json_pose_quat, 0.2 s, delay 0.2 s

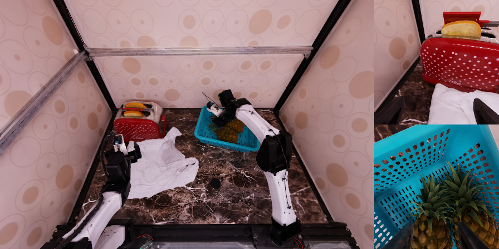R 534 -122 113, 40 14 -91, 68 -71 19, 56. L 338 351 172, 93 27 -26, 26 -96 -6, 89. Camera -53 64 796, 64 0 -77, -1 -100 0
{"right": {"position": [0.534, -0.122, 0.113], "rotation": [0.012, 0.898, 0.383, 0.216], "gripper": 0.056}, "left": {"position": [0.338, 0.351, 0.172], "rotation": [0.103, -0.788, -0.086, -0.601], "gripper": 0.089}}

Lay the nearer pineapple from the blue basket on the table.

{"right": {"position": [0.555, -0.113, 0.054], "rotation": [0.023, 0.913, 0.344, 0.217]}, "left": {"position": [0.338, 0.352, 0.172]}}
